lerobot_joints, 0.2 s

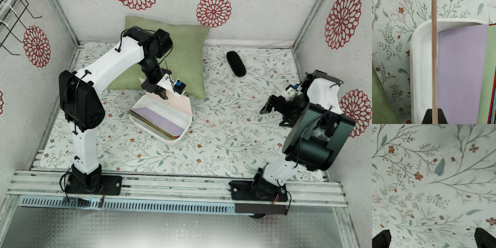R joints -26 89 65 -69 -22 -7, 256 -360 106, 14 34 -93, -31 -87 -37, 93. L joints -33 116 112 -85 16 86, 299 56 167, -13 -24 -96, -87 50 -1, 1. Camera -191 -43 839, 49 2 -87, 4 -100 0
{"right_j1.pos": -26.3, "right_j2.pos": 89.1, "right_j3.pos": 65.0, "right_j4.pos": -68.9, "right_j5.pos": -22.0, "right_j6.pos": -6.5, "right_grip.pos": 99, "left_j1.pos": -32.8, "left_j2.pos": 115.8, "left_j3.pos": 111.8, "left_j4.pos": -85.3, "left_j5.pos": 16.4, "left_j6.pos": 86.3, "left_grip.pos": 2}

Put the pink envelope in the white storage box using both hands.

{"right_j1.pos": -26.3, "right_j2.pos": 89.1, "right_j3.pos": 65.0, "right_j4.pos": -68.9, "right_j5.pos": -22.0, "right_j6.pos": -6.5, "right_grip.pos": 100, "left_j1.pos": -32.4, "left_j2.pos": 115.9, "left_j3.pos": 111.8, "left_j4.pos": -88.0, "left_j5.pos": 17.3, "left_j6.pos": 87.8, "left_grip.pos": 0}
